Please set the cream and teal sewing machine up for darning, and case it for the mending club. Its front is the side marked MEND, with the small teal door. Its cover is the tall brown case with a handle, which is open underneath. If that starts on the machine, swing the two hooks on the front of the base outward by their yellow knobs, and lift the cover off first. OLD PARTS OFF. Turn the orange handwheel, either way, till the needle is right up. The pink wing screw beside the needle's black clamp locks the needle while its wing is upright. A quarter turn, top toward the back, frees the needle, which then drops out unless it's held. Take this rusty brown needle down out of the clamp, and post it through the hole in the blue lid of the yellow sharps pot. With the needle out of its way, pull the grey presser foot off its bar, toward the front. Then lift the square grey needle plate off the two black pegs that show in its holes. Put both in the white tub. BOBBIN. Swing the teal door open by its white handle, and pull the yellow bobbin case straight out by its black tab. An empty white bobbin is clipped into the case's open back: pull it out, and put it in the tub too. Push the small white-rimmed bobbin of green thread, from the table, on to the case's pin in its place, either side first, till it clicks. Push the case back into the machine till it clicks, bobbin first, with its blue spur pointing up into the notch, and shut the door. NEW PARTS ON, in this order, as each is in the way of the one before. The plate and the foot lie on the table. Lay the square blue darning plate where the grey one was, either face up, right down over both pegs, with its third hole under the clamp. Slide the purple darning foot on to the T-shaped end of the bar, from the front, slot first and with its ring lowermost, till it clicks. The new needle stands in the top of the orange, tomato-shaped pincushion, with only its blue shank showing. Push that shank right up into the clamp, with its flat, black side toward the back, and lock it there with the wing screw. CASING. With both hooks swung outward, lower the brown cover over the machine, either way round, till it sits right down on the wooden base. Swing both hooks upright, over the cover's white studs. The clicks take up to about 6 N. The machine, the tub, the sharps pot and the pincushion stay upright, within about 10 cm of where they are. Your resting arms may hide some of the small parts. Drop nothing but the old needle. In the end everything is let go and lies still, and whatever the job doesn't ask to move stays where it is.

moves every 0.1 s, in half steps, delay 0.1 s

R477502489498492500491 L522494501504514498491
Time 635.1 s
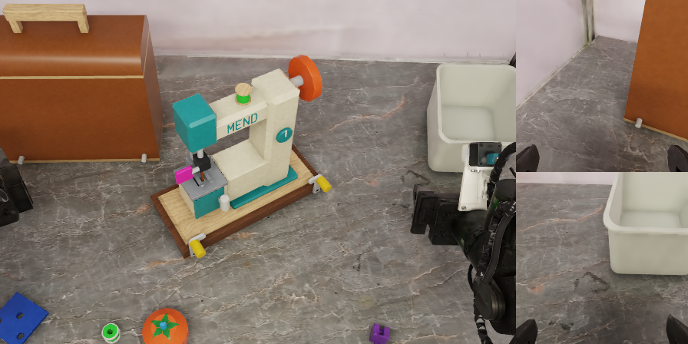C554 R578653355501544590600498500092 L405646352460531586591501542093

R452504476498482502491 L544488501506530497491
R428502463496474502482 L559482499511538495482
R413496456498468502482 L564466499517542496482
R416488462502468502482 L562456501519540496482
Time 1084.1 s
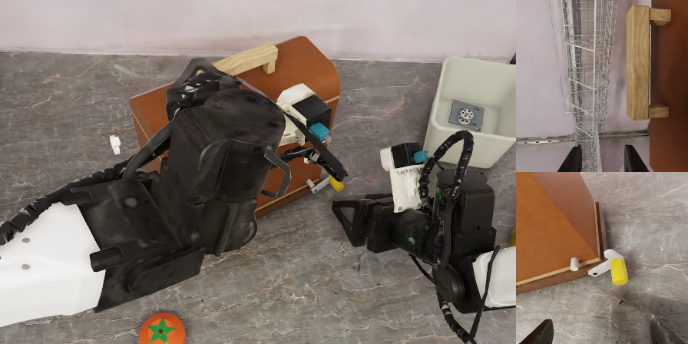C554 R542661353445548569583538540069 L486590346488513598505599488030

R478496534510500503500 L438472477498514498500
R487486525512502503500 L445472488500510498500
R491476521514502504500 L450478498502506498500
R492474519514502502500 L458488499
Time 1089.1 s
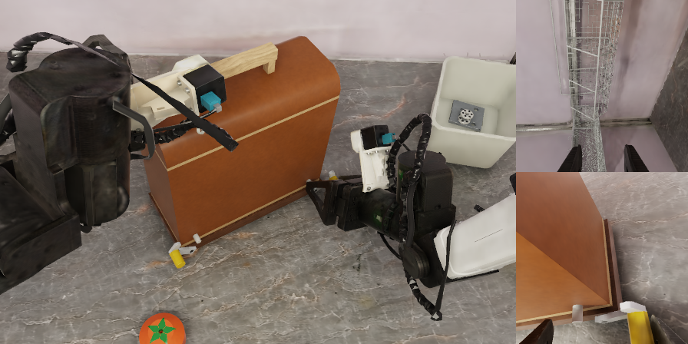C554 R534662363444545569583538542069 L464587350485514598509599487030

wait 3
R498496498502500496500
R495492495505500491500
R491484493510500483500
R487474490516498480500
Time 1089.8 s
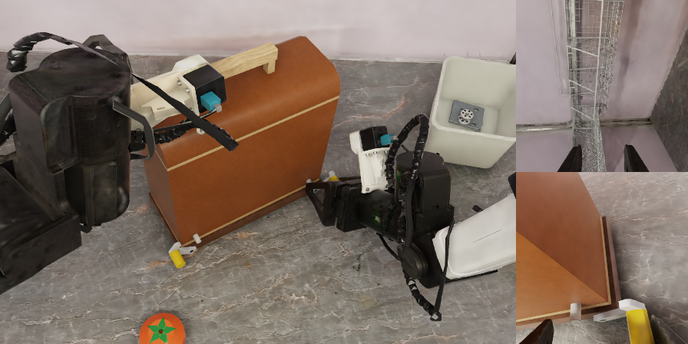C554 R534663362447548570585534541069 L464587350485514598509599487030

R483466488521496476500
R480464484523494477500
R474468481525492475500
R471472476523490477500
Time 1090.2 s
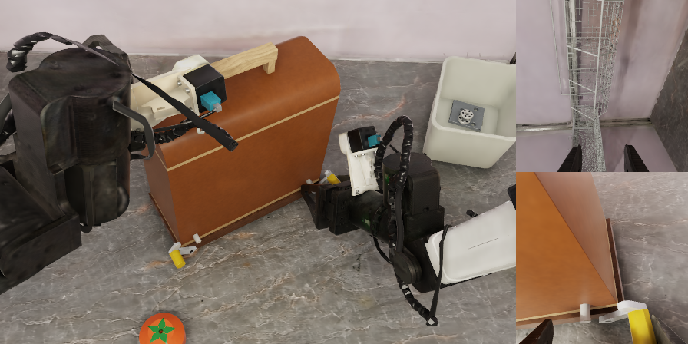C554 R532661361453548574588519543069 L464587350485514598509599487030

R471478476521488478500
R471482476518486484500
R476484479516488488500
R480484482513490493500
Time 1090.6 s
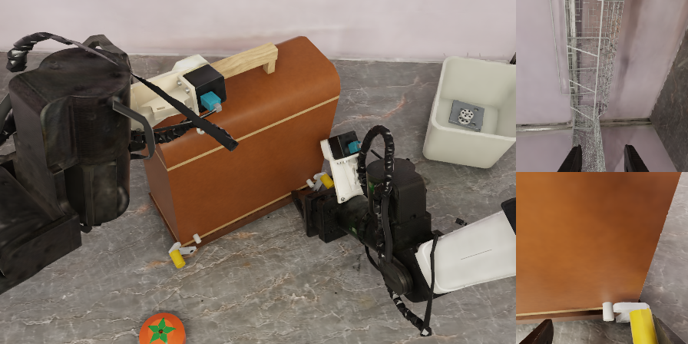C554 R528661359454548575587510548070 L464587350485514598509599487030

R480484482510492497500
R480484484508492499500
R482484484506494501500
R487482488506494501500
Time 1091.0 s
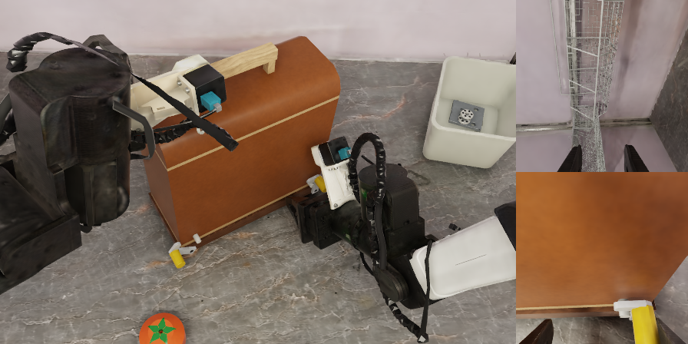C554 R526661358454548575587507549070 L464587350485514598509599487030

R487482488506494501500
R487482488506492503500
R487482488506492503500
R487482488506492503500
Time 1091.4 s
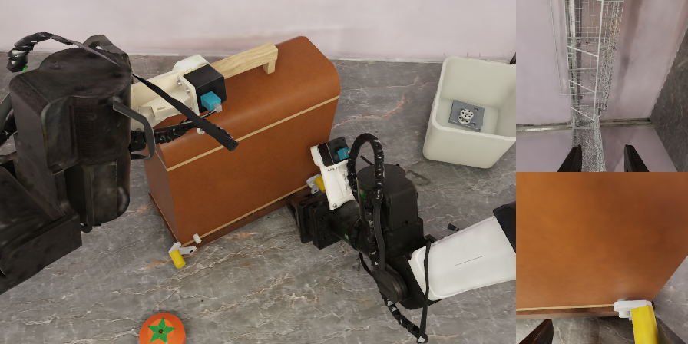C554 R526661358455548575587506549070 L464587350485514598509599487030

R487482488506492503500
R487482490506494503500
R485484494504492504500
R484486496504494504500
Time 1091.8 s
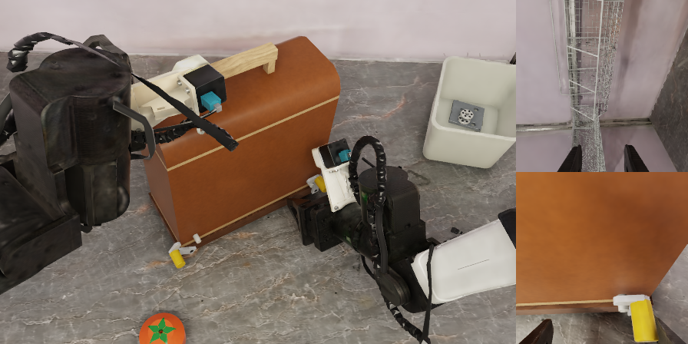C554 R527661357455548575587505549070 L464587350485514598509599487030

R484488496504494504500
R484488496504494504500
R484488496504494504500
R486488498504494504500
R486488498504494504500
R486488498504494504500
R486488498504494504500
R486488498504494504500
R486488498504494504500
R486488498504494504500
R486488498504494504500
R499492492500498502500
R512498485496500498500
R522490466
R532486453
R524486446499502494500
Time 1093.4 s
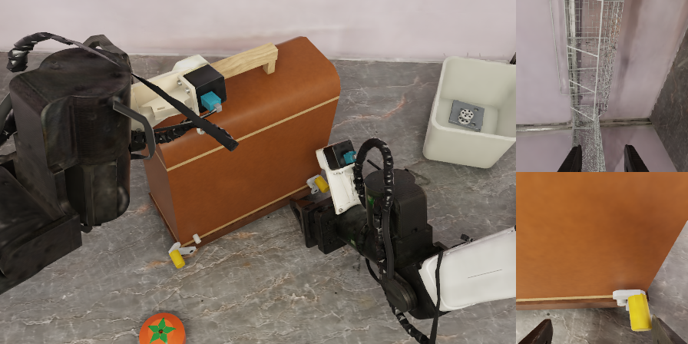C554 R526655351450545574584506553070 L464587350485514598509599487030

R535500458500518484500
R518526466499524474500
R503538472500528468500
R509544489500530468500
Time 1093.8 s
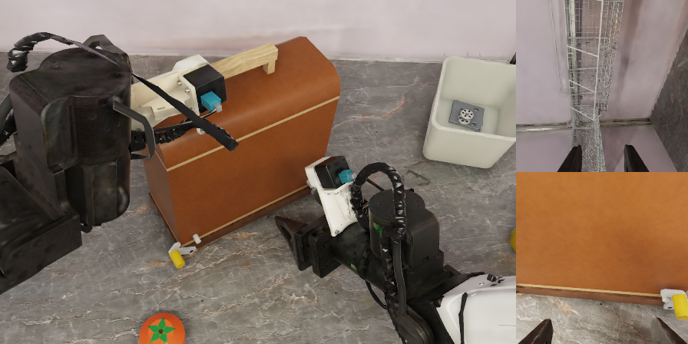C554 R515649339442539571578502562070 L464587350485514598509599487030

R513546495500532466500
R514546500502532466500
R510544499502530466500
R502544502502530466500
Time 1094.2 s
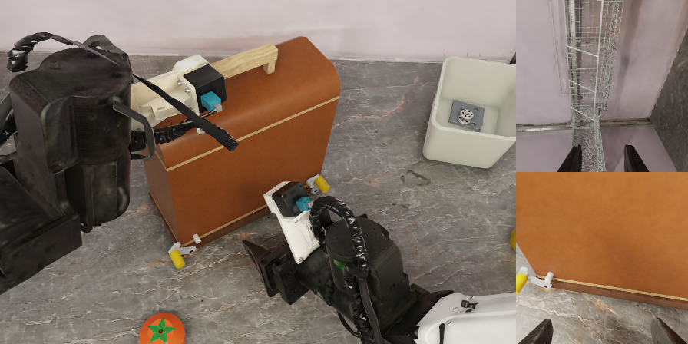C554 R506649331442540571575494565070 L464587350485514598509599487030

R497542508504530466500
R508540519504530468500
R510542521503530470500
R509546525501532472500
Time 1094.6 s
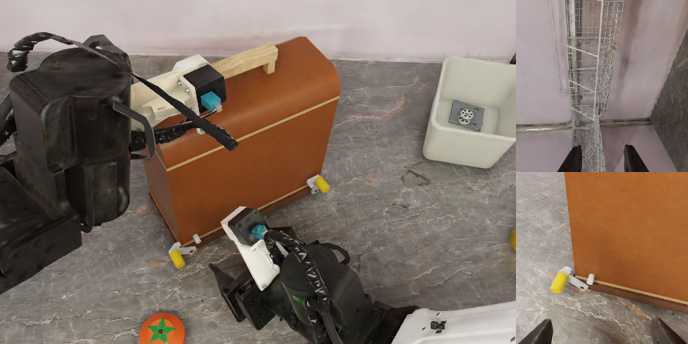C554 R496649325441540570573489568070 L464587350485514598509599487030

R515546530501532474500
R516548532501532476500
R524550537499536478500
R520550537499534478500
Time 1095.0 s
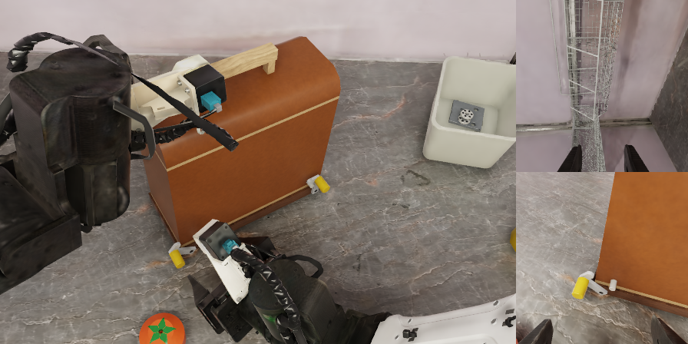C554 R490650323441541570571486569070 L464587350485514598509599487030

R524546539498534480500
R531546542498534480500
R535546544498534480500
R535546542498534480500
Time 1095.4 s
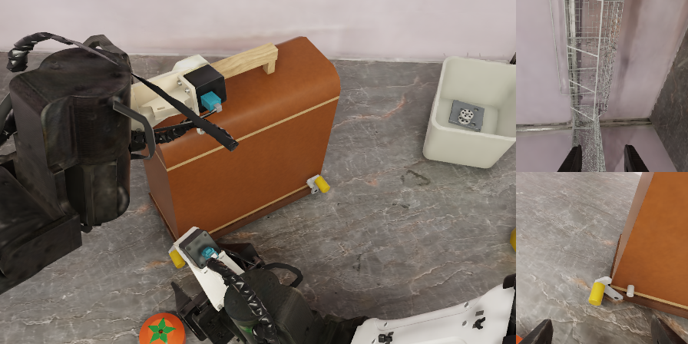C554 R486651321441541569571486569070 L464587350485514598509599487030

R535546542498532482500
R535546542498532482500
R535546542498532480500
R537544545500532480500
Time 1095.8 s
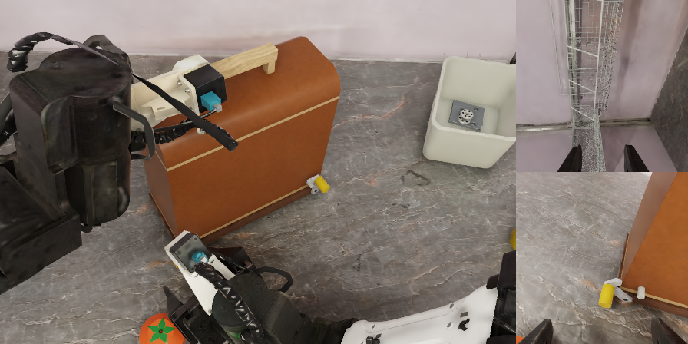C554 R483652320440541569571487570070 L464587350485514598509599487030

R543542545500532480500
R549544548500532480500
R551542550500532480500
R551542550500532480500
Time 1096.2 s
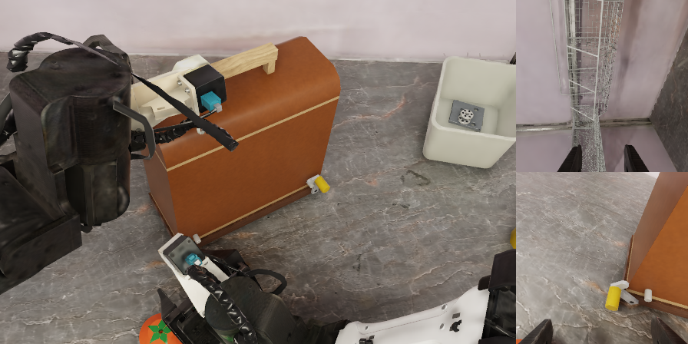C554 R482652319440542569571487569070 L464587350485514598509599487030

R551542550500532480500
R549538544500530482500
R544524537504526486500
R533508528505520493500
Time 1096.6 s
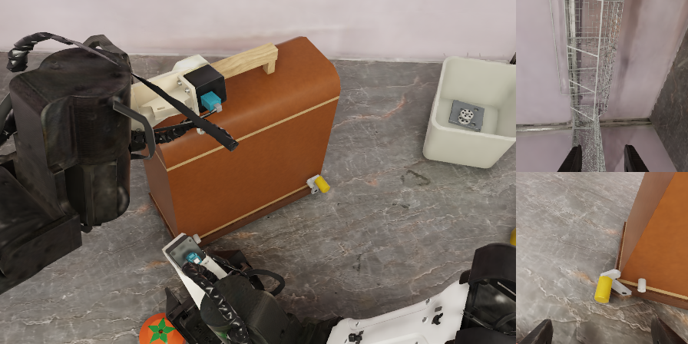C554 R486658323448546572574483565070 L464587350485514598509599487030

R520498518504514496500
R511496511504510498500
R505496507502506498500
hold
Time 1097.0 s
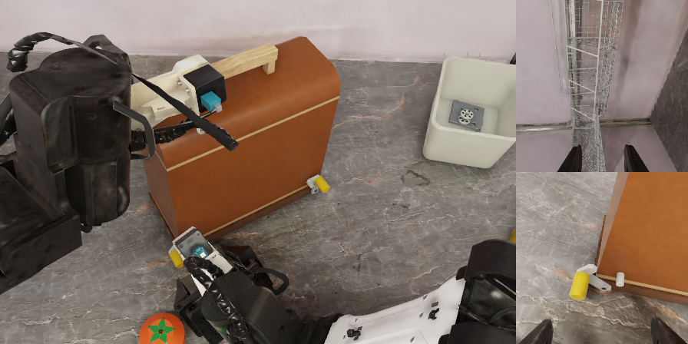C554 R488657325454546576578480559070 L464587350485514598509599487030

hold
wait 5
R493502505
R488506513500498502500
R484510518
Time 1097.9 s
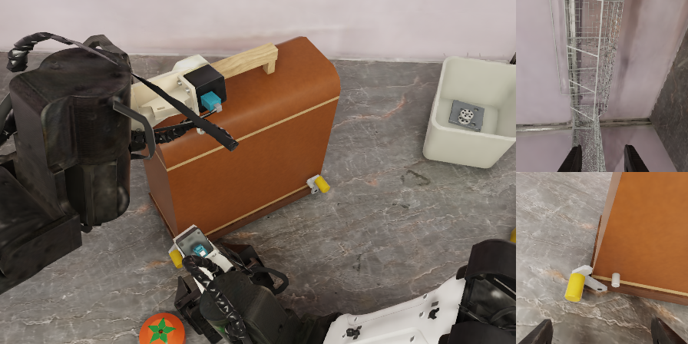C554 R488658326455546576579480558070 L464587350485514598509599487030

R483514522500500502500
R481512522
R477506522
R477504522501498506500
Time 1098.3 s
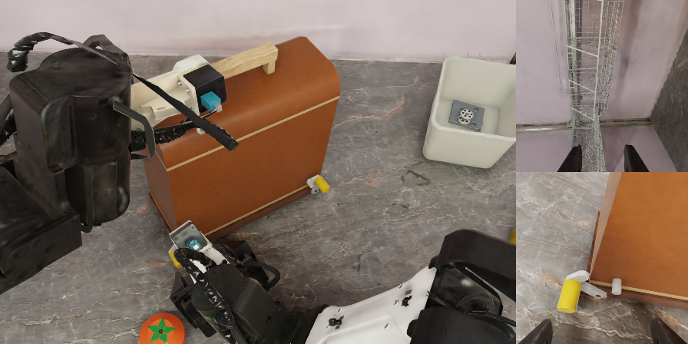C554 R487661329457548577579479557070 L464587350485514598509599487030

R477504522503498506500
R477504522
R479506522502498504500
R482500516
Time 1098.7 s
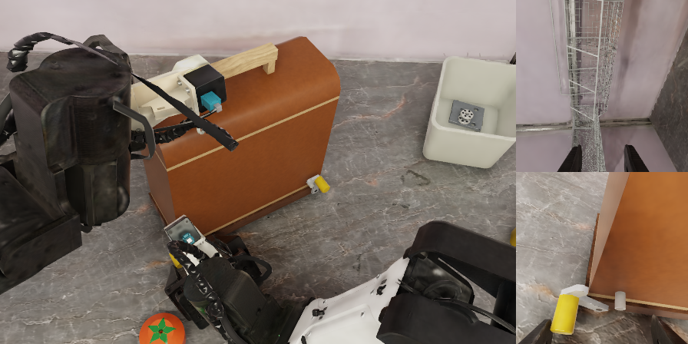C554 R484663333458547577580480556070 L464587350485514598509599487030

R485494510
R490496503
R494500499
R500496502
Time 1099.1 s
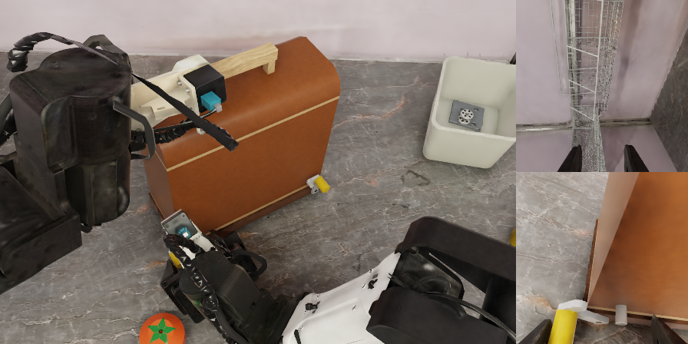C554 R484663334458547578581480556070 L464587350485514598509599487030

R507492505497496506500
R513484508497500510500
R519478508494502513500
R525474509494506517500
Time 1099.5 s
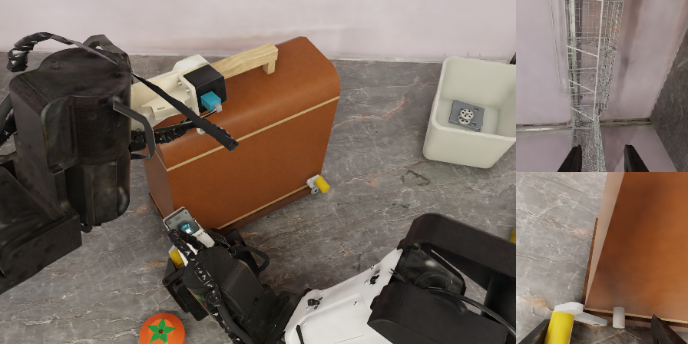C554 R484663335456548576580484557070 L464587350485514598509599487030

R533472514496508520500
R537476514496510518500
R537482514496510516500
R533486512497508512500
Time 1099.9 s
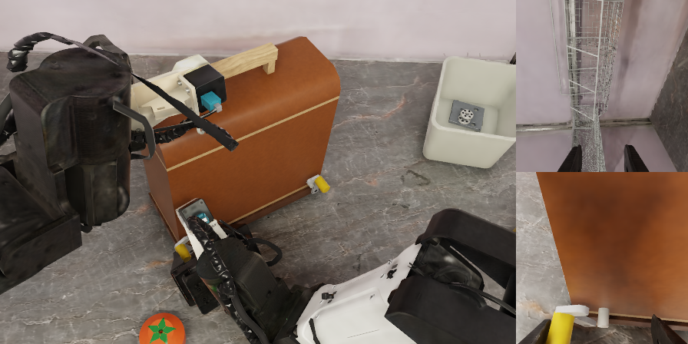C554 R488661337455547576583492555070 L464587350485514598509599487030

R529488509499506508500
R527488507499504506500
R525486507502504504500
R522484505
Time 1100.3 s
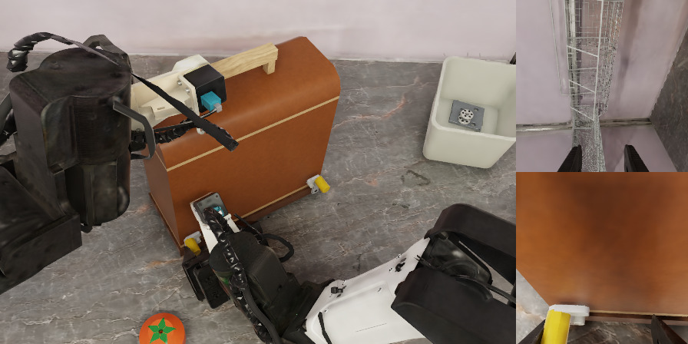C554 R490662338456548576584493553070 L464587350485514598509599487030

R518484504
R518484504
R518484504
R518484504
R518484504
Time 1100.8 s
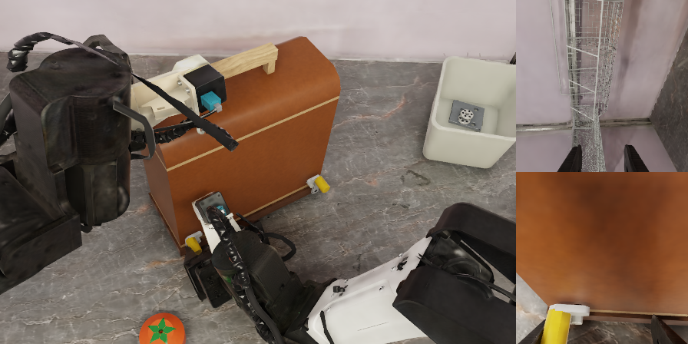C554 R490662337455548575584494554070 L464587350485514598509599487030

R517484506
R515486508504504502500
R513488512504506500500
R513490514504508500500
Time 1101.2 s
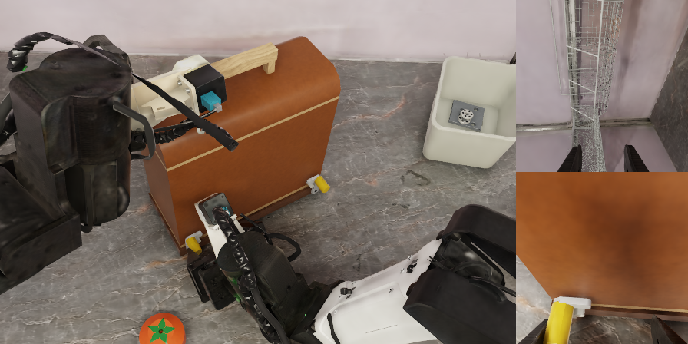C554 R491661337453547574583495555070 L464587350485514598509599487030

R513490514504508500500
R513490514504508500500
R511490511504508500500
R511490511504508500500
R511492511504508500500
R511490511504508500500
R511490511504508500500
R511492511504508500500
R511492511504508500500
R511492511504508500500
R508494497502504498500
R506496485498500498500
R518486466
R530480451500504496500
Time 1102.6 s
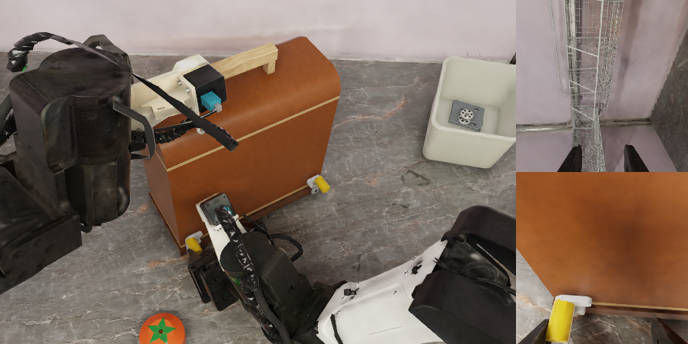C554 R491660335452547574583496556071 L464587350485514598509599487030

R543474443500504498500
R544478435
R538488430494494501500
R536496430494490501500
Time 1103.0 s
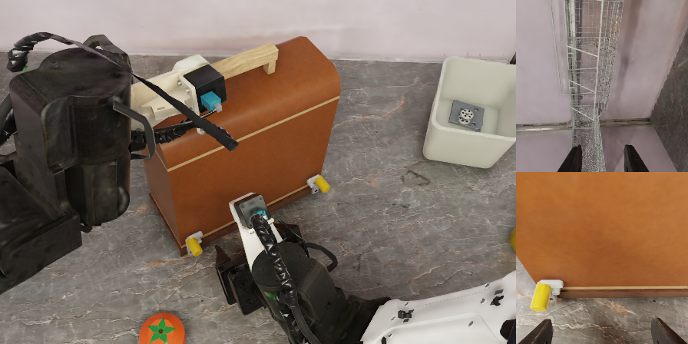C554 R504650331459541581588494547070 L464587350485514598509599487030

R530502437492488501500
R521506444492486499500
R510508451490484499500
R505516456490484499500
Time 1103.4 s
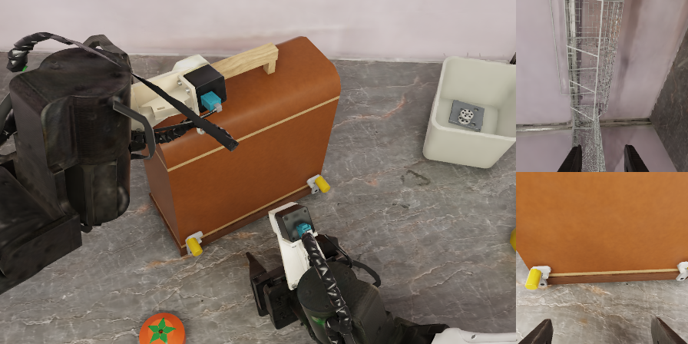C554 R514645326460537584590497544070 L464587350485514598509599487030

R499522458488484497500
R494526461489482495500
R496518463490484497500
R498508464492484501500
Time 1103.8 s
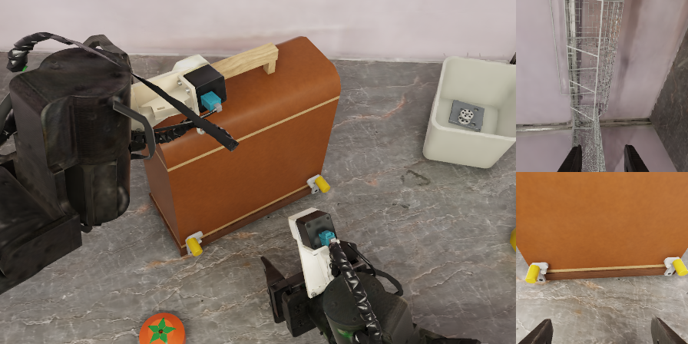C554 R517644324460536584590497544070 L464587350485514598509599487030

R490514467492482499500
R481522472490482497500
R473532475487482492500
R471534474487480492500
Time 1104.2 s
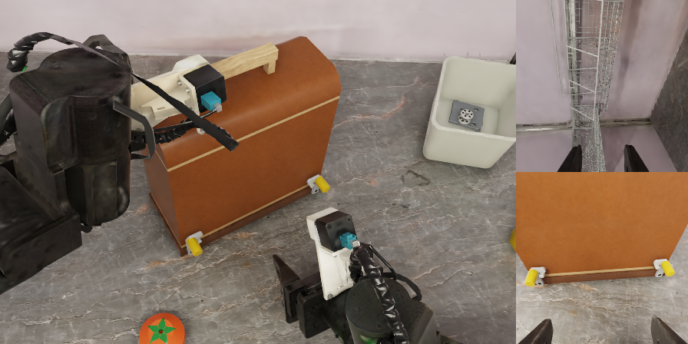C554 R520641323460533585590499543070 L464587350485514598509599487030

R469534474487480492500
R469530474489480495500
R469528476489482495500
R472522479490484497500
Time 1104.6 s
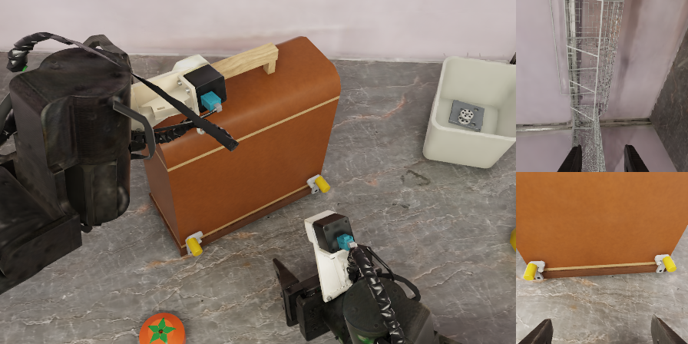C554 R519644321458538583589498546070 L464587350485514598509599487030

R478510483494488499500
R485500492498492502500
R490494499
R496494502
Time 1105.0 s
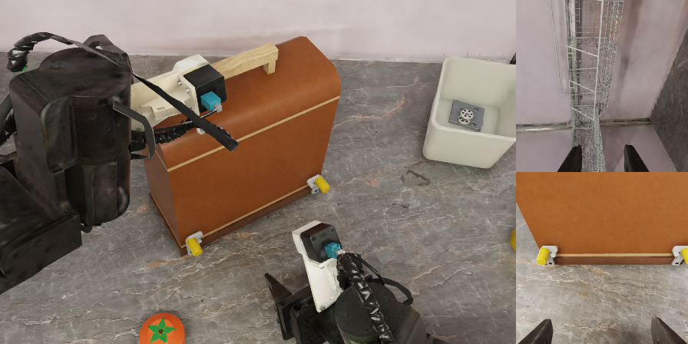C554 R517646319455540580587498550070 L464587350485514598509599487030

R498492504
R498492504
R500492504
R500494504
R500494504
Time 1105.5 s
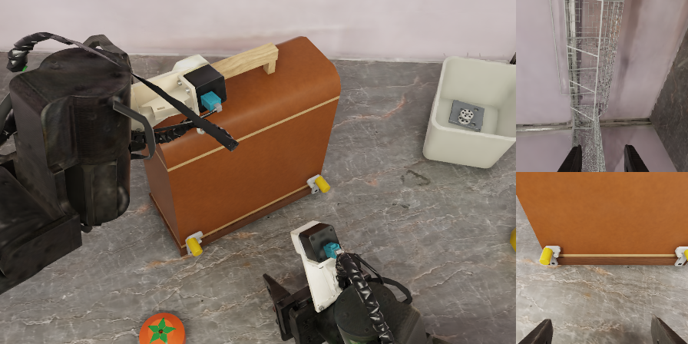C554 R517646319454540579586499550070 L464587350485514598509599487030

R500496502
R500496502
R502496502
hold
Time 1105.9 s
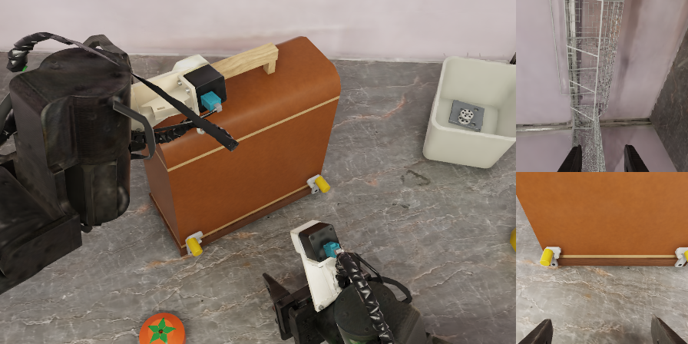C554 R517646320454540579586499550070 L464587350485514598509599487030

hold
hold
hold
hold
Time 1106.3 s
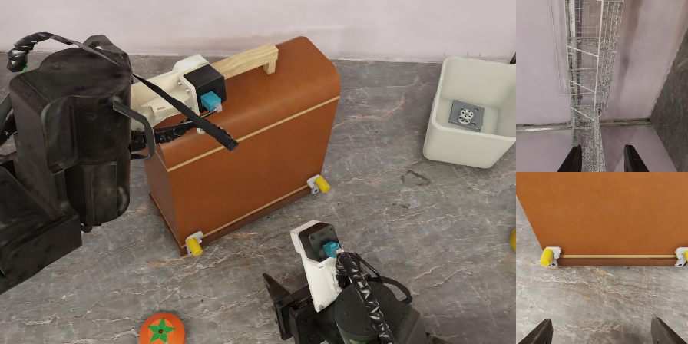C554 R517646320454540579586499550070 L464587350485514598509599487030

hold
hold
hold
hold
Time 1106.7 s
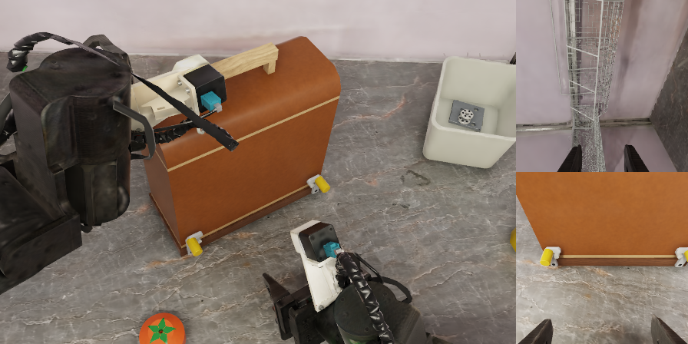C554 R517646320454540579586499550070 L464587350485514598509599487030

done
